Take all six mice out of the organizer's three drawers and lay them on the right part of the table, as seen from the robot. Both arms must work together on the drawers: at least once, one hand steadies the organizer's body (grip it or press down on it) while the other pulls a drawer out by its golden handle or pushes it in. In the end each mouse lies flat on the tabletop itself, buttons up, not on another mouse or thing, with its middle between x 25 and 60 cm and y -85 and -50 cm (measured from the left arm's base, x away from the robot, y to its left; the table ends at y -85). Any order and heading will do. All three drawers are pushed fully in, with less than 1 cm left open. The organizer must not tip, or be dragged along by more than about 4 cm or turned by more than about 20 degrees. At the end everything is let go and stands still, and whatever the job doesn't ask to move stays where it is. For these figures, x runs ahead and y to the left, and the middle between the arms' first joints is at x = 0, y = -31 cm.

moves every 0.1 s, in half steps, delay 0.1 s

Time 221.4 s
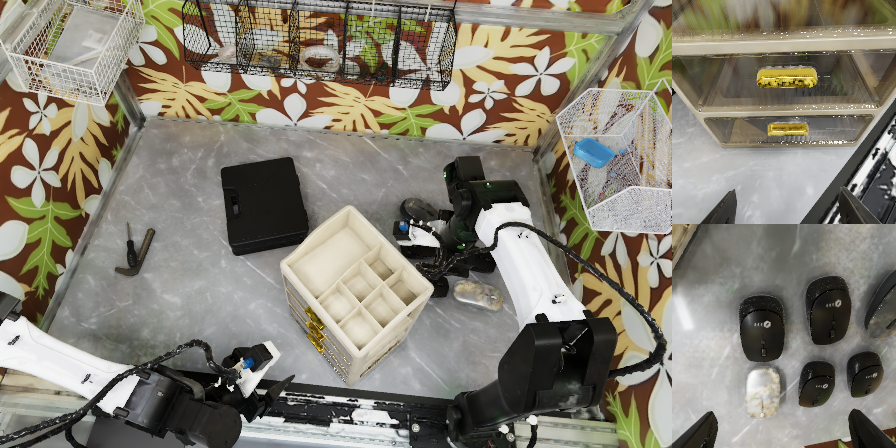C559 R559687343501599515518485597079 L480697293568544558564501423066

done
